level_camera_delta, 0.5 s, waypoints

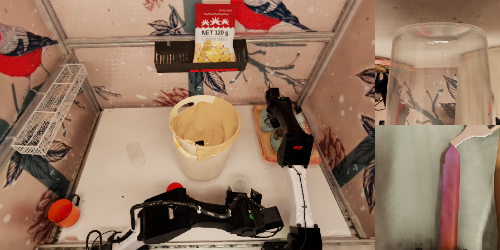R 461 848 720, 47 84 27, 18 21 -96, 30. L 187 784 327, 9 52 85, -99 0 10, 75. Camera 876, -2 77 64, 100 2 0

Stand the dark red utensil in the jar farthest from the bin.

R507509499500502503470 L495507500501500502519
